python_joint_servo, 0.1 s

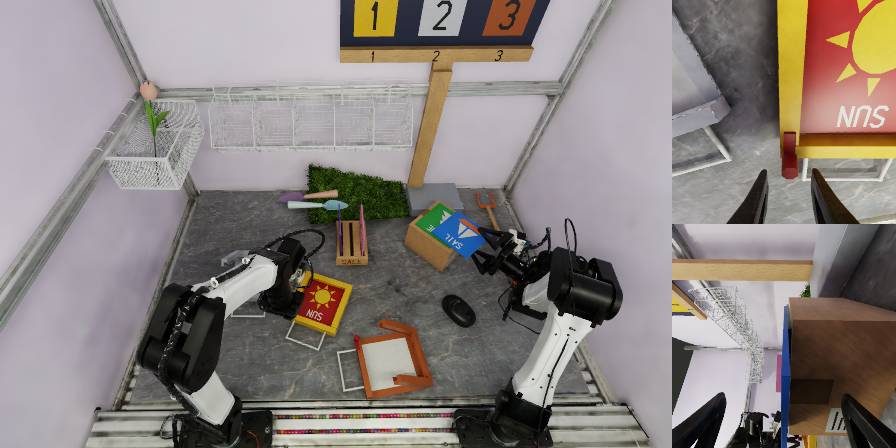R joints -24 125 46 81 -66 91, 444 -346 107, 76 65 0, 0 0 -100, 91. L joints -27 94 60 -54 0 -1, 260 194 52, 1 0 -100, -37 -93 0, 33. Camera -117 64 877, 63 -1 -77, -1 -100 0
right.servo_j([-0.416, 2.185, 0.796, 1.415, -1.147, 1.586])
right.gripper.move(0.091)
left.servo_j([-0.479, 1.637, 1.042, -0.936, -0.007, -0.023])
left.gripper.move(0.033)

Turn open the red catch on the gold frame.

left.servo_j([-0.479, 1.638, 0.995, -0.870, -0.007, -0.023])
left.gripper.move(0.034)
